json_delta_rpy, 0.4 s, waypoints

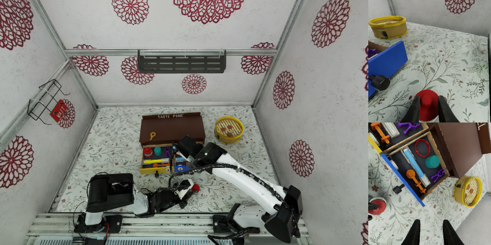R 230 -137 214, 55 -1 -84, 75 -42 50, 27. L 142 -120 58, 48 -83 -29, -86 -50 -1, 24. Camera -139 -87 894, 64 1 -77, 0 -100 -1

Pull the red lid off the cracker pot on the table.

{"right": {"rotation": {"roll": 0.1, "pitch": 0.0, "yaw": -0.1}, "grip": 0.31}, "left": {"position": {"x": 7.7, "y": -12.4, "z": -13.0}, "rotation": {"roll": -0.4, "pitch": 0.0, "yaw": -0.3}}}
